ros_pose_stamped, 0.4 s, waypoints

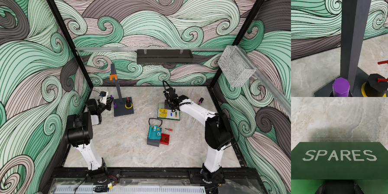R 432 -131 119, 55 -7 -83, -12 -99 0, 34. L 485 312 137, 88 -44 -18, -45 -89 1, 13. Camera -123 49 879, 64 1 -77, 0 -100 0
right_pose: {position: {x: 0.4325, y: -0.1306, z: 0.1191}, orientation: {x: 0.956, y: -0.058, z: 0.288, w: 0.018}}
right_gripper: {position: 0.0341}
left_pose: {position: {x: 0.4853, y: 0.3116, z: 0.1373}, orientation: {x: 0.748, y: -0.174, z: 0.622, w: 0.153}}
left_gripper: {position: 0.0132}

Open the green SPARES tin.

right_pose: {position: {x: 0.4495, y: -0.1315, z: 0.1249}, orientation: {x: 0.954, y: -0.054, z: 0.295, w: 0.018}}
right_gripper: {position: 0.0318}
left_pose: {position: {x: 0.4846, y: 0.3097, z: 0.1541}, orientation: {x: 0.732, y: -0.185, z: 0.638, w: 0.152}}
left_gripper: {position: 0.0000}
